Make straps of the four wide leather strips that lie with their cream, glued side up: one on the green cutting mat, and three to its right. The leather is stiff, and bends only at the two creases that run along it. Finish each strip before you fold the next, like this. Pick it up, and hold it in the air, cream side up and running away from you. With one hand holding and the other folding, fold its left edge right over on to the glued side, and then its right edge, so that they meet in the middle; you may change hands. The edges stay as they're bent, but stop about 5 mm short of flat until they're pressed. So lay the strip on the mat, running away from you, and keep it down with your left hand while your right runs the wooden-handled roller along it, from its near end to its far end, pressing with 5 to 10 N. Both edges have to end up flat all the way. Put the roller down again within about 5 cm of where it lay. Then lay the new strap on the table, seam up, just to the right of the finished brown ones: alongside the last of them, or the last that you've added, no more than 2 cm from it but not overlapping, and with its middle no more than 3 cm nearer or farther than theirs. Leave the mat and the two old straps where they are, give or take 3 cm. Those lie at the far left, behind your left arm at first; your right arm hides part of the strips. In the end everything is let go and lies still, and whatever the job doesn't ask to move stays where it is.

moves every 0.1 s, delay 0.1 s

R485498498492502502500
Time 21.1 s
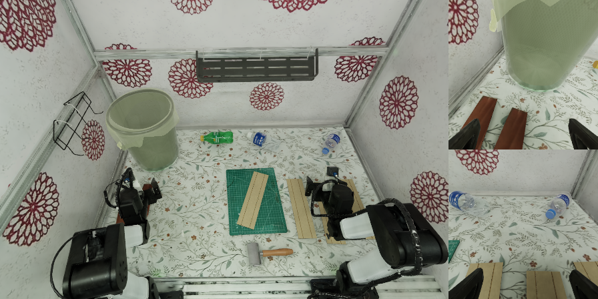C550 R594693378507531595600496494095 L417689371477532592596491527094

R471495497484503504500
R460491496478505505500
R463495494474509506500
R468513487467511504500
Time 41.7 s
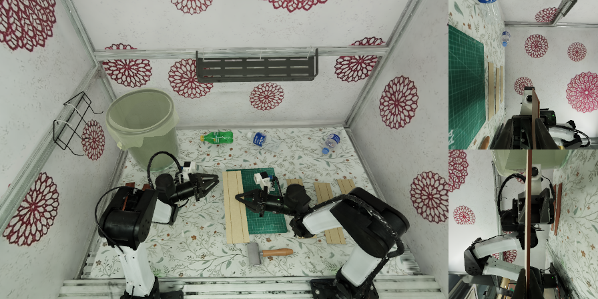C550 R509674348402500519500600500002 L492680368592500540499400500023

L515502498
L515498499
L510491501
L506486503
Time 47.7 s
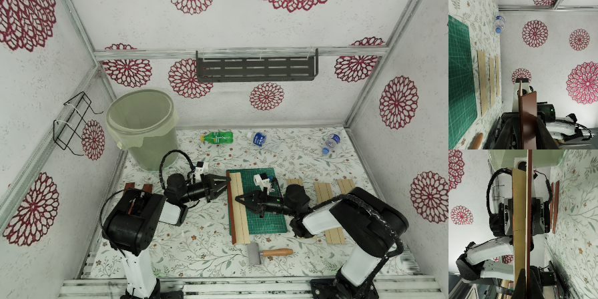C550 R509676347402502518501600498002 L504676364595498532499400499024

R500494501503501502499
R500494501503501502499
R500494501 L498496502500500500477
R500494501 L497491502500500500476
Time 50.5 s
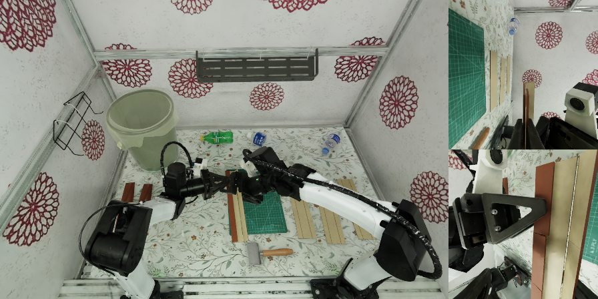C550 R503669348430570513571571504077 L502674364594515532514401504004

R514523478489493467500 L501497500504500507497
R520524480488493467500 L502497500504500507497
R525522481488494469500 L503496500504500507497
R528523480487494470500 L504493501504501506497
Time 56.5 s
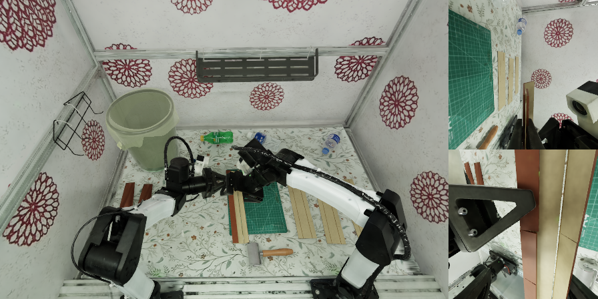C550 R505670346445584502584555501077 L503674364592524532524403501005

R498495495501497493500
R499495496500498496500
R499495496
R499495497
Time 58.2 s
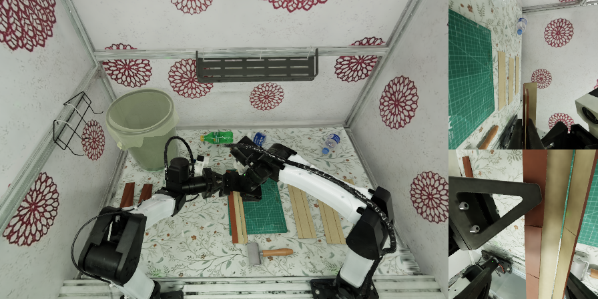C550 R504669345453588501588547503077 L503674364592524532525403501005

hold
hold
hold
hold
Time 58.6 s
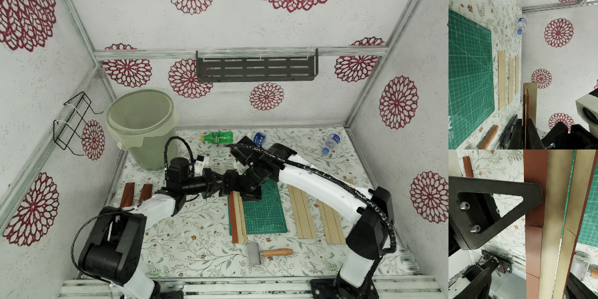C550 R504669345452588501588547503077 L503674364592524532525403501005

hold
hold
hold
hold
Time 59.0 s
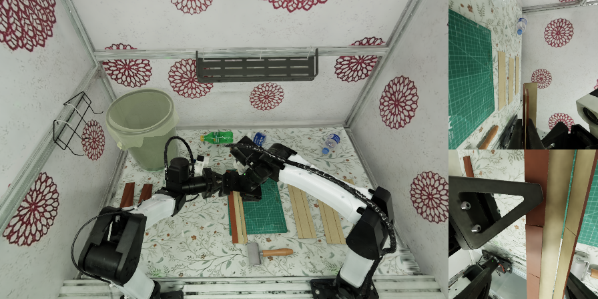C550 R504669345452588501588548503077 L503674364592524532525403501005

R503503500500499493500
R506505500500498486500
R507505500501498487500
R510507499501497485500
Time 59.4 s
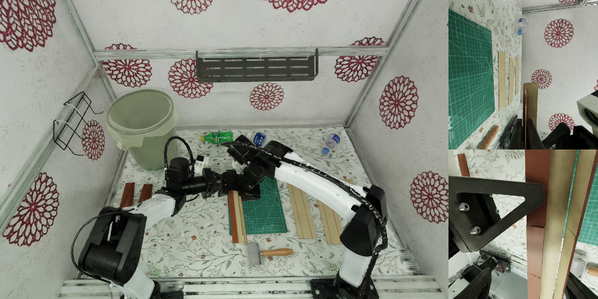C550 R503669345457590499590543504077 L503674364591524533525403501005

R515507499501497483500
R515508499501498483500
R515508499501499487500
R515507498501500490500
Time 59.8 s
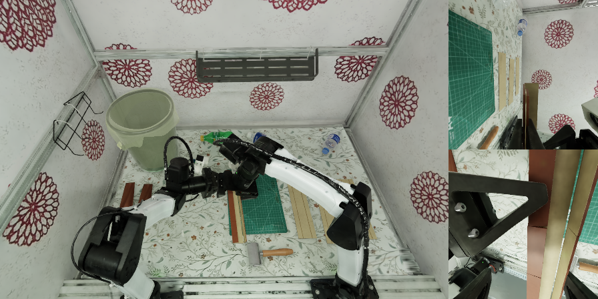C550 R503670345466594498594534507077 L503674364591524533525403502005

R515506499501501492500
R514506500501501493500
R513505500501501493500
R511505500500500494500
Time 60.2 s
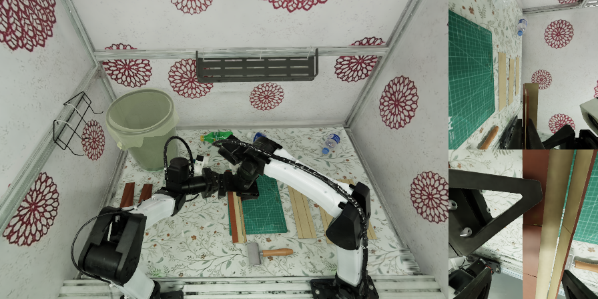C550 R504670345469595498595531507077 L503674364591524533525403502005

R508504499500500496500
R505503500
R502502500
hold
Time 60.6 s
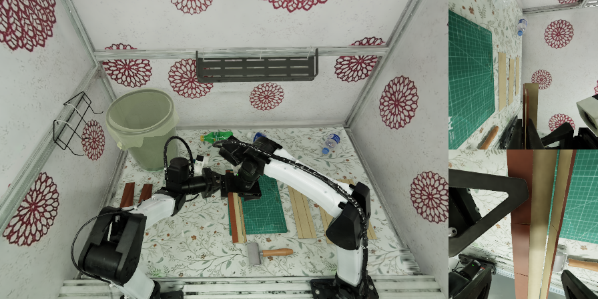C550 R507671345473596499596527508077 L503674364591524533525403502005

hold
hold
hold
hold
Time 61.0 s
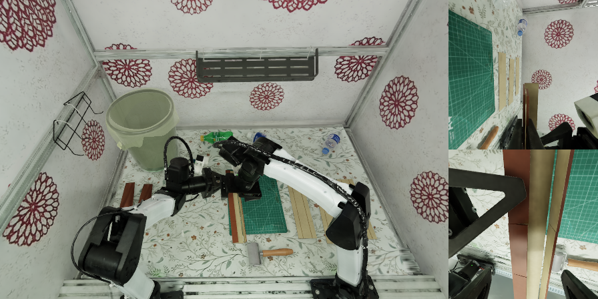C550 R507671344474596498596527507077 L503674364591524533525403502005

R499500500500500500460
R499500500500500500460
R499500500500500501465
R498500501500500501484
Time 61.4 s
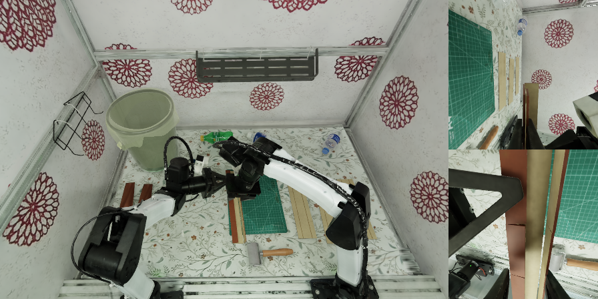C550 R508672344475597499597525507034 L503674364592524532525403502005

R495499501500500502492
R492497501500500504500
R492497501500500504500
R492497501500500504500
R492497501500500504500
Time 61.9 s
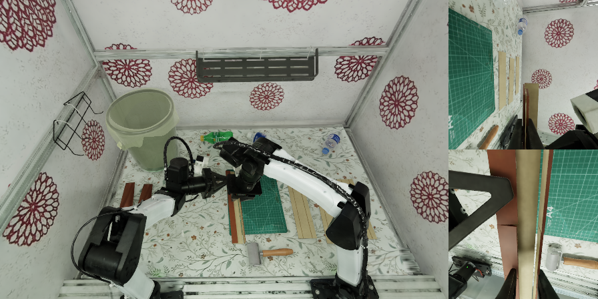C550 R509672344477597498597523507023 L503674364592524532525403502005

R493497501500500504500
R493497501500500503500
R494497501
R495498501
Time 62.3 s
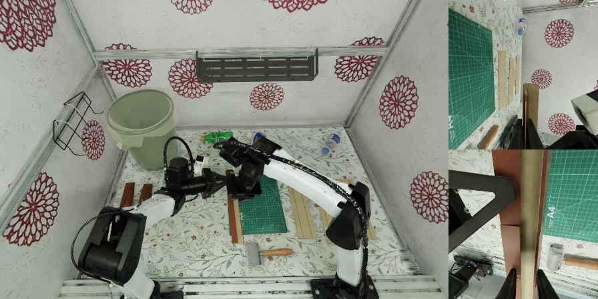C550 R508672344475597498597525507023 L503674364592524532525403502005

R497499501
R501502501
R506504499500501496500
R510505498499501495500
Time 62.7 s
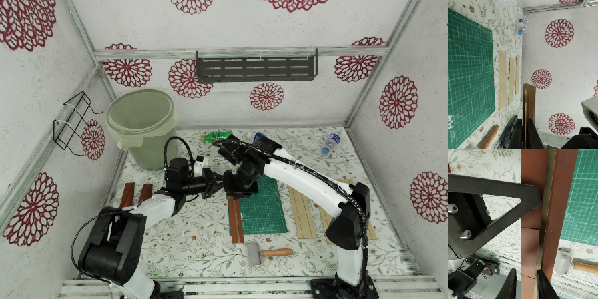C550 R504670345469595499595531508023 L503674364592524532525403502005

R511505498499501494500
R511505498499501495500
R509504498500501495500
R508504499500501496500
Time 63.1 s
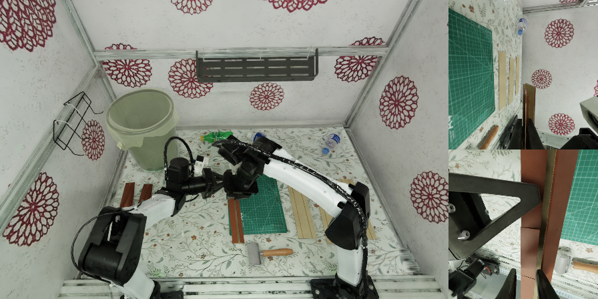C550 R504671345470595499595530508023 L503674364592524532525403502005

R507503499500500496500
R507503499500500497500
R506503499500500497500
R506503499
R506503499
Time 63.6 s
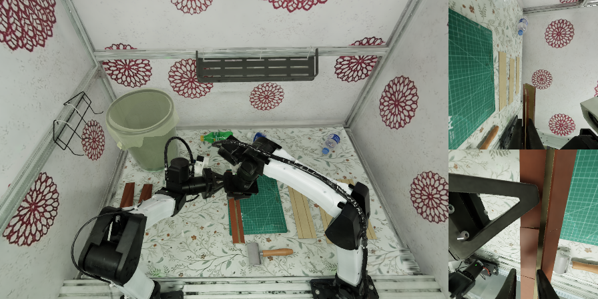C550 R505671345470596499595529508023 L503674364591524533525403502005

R505502499
R505502499
R504501499 L499498500
R504501499 L499498500
R506493499 L500498500
R507485499 L500498500
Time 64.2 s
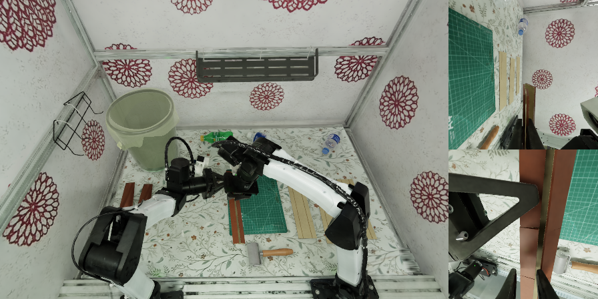C550 R505671345471596499595529508022 L503674364591524532525403502005

R509486498 L500498500
R508490499 L499498501
R500494503500499505500
R495494506502499508500 L499502500
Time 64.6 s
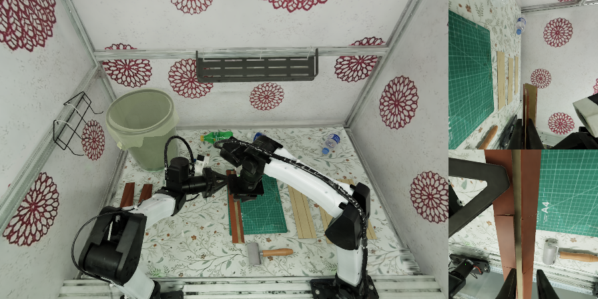C550 R511671343480598497598520506022 L503673364592523532524403501005

R490494507503499510500 L500502499
R488492507503499510500 L500502499
R486492508503499510500 L500502499
R485491508504499510500 L500502499
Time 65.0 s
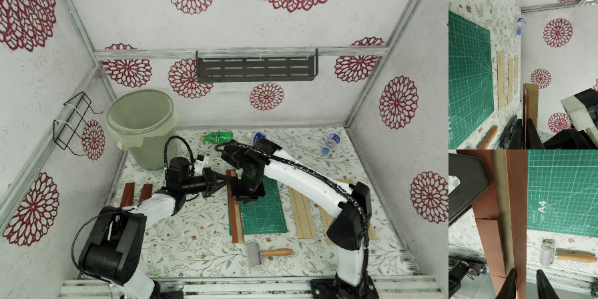C550 R512674342482598495598519506022 L503673364592523532524403501005

R485490508504499510500 L500502499
R484488508504499511500 L500502499
R484487508504499511500
R484487508504499511500
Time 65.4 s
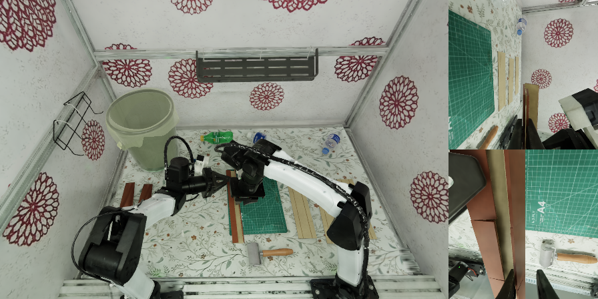C550 R512675342482598495598518506022 L503674364592524532525403501005

R485487508504499511500
R486487507503499510500
R487488505503499509500
R490490503501499506500
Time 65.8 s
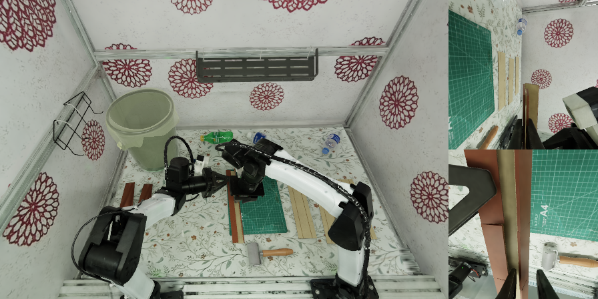C550 R511674344478598498597522507022 L503674364592524532525403501005

R493493501501499504500
R494495500500499503500
R495496500
R498498500
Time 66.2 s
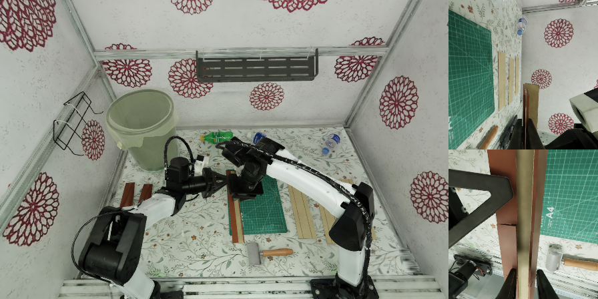C550 R509672344474597498596526508022 L503674364592524532525403502005

hold
R501502499
R502502499
R502502499
R502502499
R502502499
R501502499
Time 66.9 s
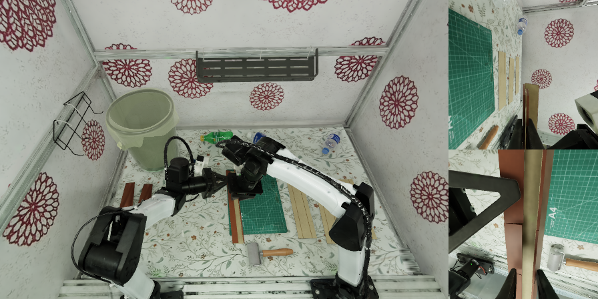C550 R508671344473596498596527508022 L503674364592524532525403502005

R501502500
hold
hold
hold
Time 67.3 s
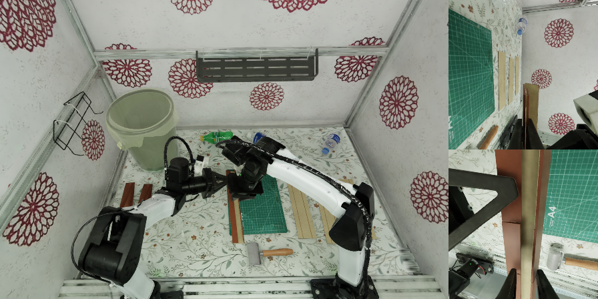C550 R509671344473596498596527508022 L503674364592524532525403502005

R498503500
R497504500
R496504500
R495504501
R494505501
R493505501
R493507501
R493509500
R494509500
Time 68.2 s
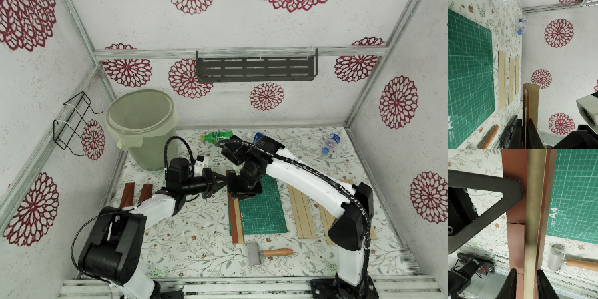C550 R508671344473596498596527508022 L503674364592524532525403502005

R493509500
R493509500
R493509500
R494508500
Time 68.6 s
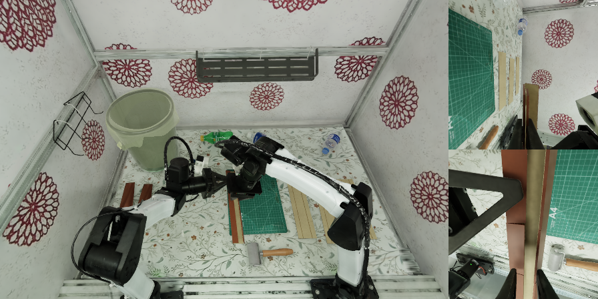C550 R508671344473596498596527508022 L503674364591524532525403502005

R494507500
R494508500
R494508500
R494507500
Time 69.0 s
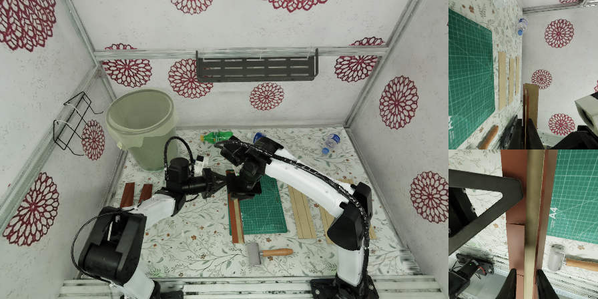C550 R508671344474596498596526508022 L503674364591524532525403502005

R495505501
R496504501
R497502500
R497501500
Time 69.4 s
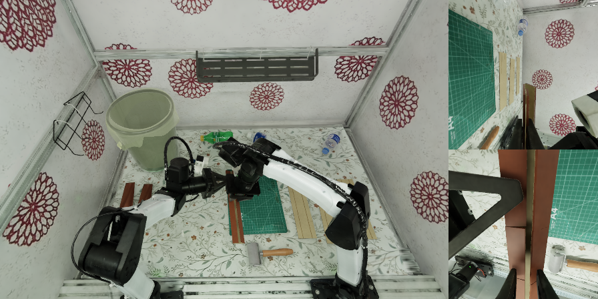C550 R507673345474597498596526507022 L503674364591524533525403501005

R498501500
R498501500
hold
hold
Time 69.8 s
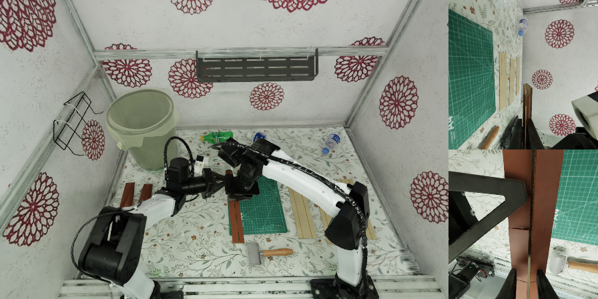C550 R506673345474597499596526508022 L503674364591524533525403502005

hold
hold
R503494500500500500540
R505488500500500500540
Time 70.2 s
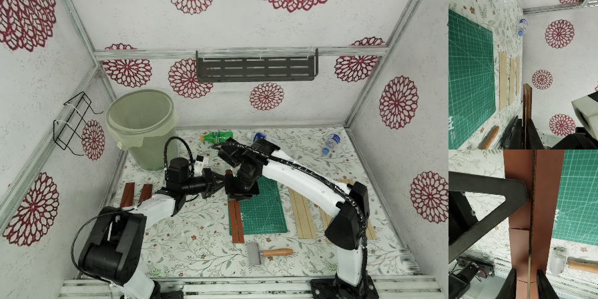C550 R506673345473596499596527508032 L503674364591524533525403502005

R509489499500501499529
R511490499500501499509
R511496499
R510499498
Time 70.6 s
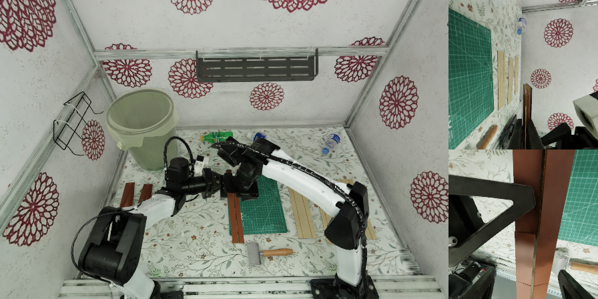C550 R505672345472596499596528508070 L503674364592523532524403502005

R509499498
R508499499
R506498500
R506500499
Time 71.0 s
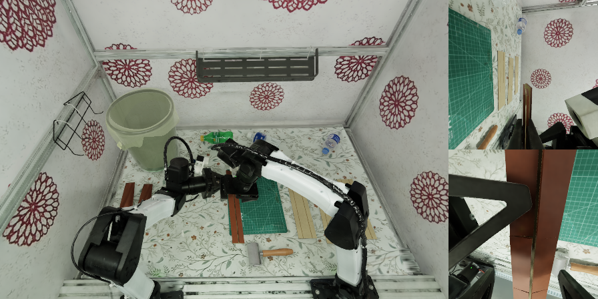C550 R505674345473596498596527508070 L503674364592523532524403502005

R506501499
R505501498
R505498498
R505494498
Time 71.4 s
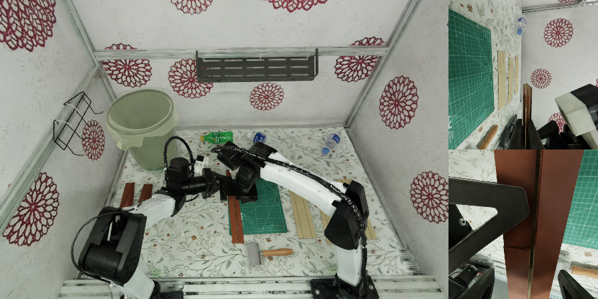C550 R505677345473596498596527508070 L503674364592523532524403501005

R507493498
R508493498
R508493498
R508493498
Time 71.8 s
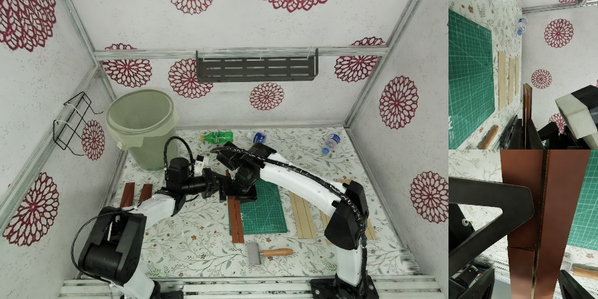C550 R504677345473596498596527508070 L503674364592524532525403502005

R508493498
R508494498
R506493499
R504494500
R503496501
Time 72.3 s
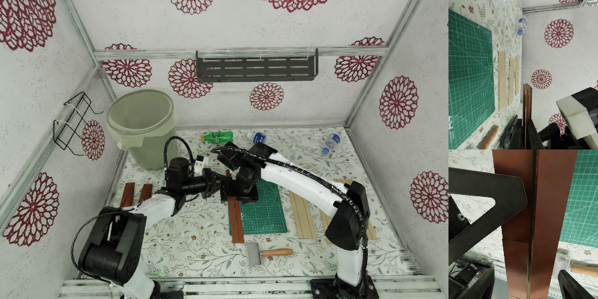C550 R506676344473596498596527508070 L503674364592524532525403502005

R501498501
hold
hold
R500500502500500500460
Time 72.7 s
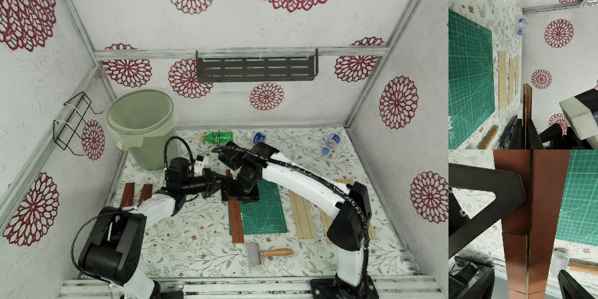C550 R506676344473596498596527507070 L503674364592524532525403502005

R500500501500500500460
R499500501500500500479
R499500501500500500494
R499500501500500500494
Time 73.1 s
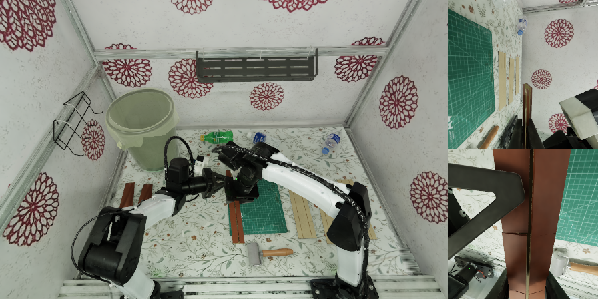C550 R506676344473596498596527507037 L503674364592524532525403502005

R499500501500500500494
R499500501500500500504
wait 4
L500501500500500500522
L500502500500500501522
L500502500500500501516
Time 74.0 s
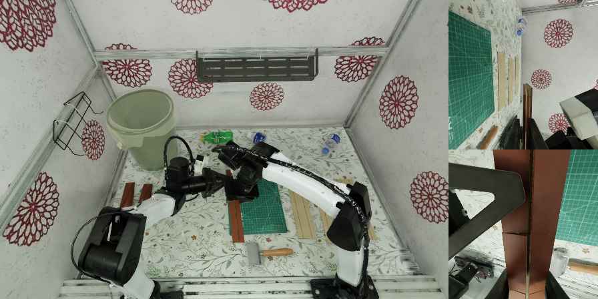C550 R506675344473596498596527508036 L503673364592524533525403501017

R500503500
R500503500
R500503499
R500503500 L485497499
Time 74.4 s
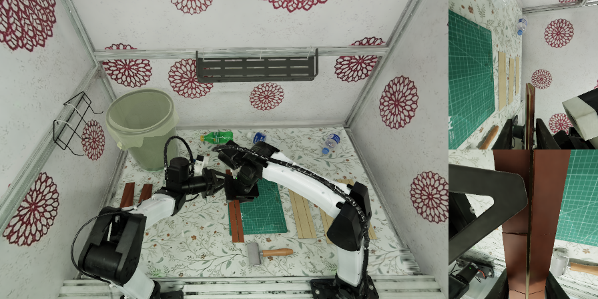C550 R506675344473596499596527508036 L503674364591524532525403501025

R500503500 L471493498
R500503499 L463493500499501502500
R500503500 L464495501498504504500
R503509506500500497500 L478509510495509510500
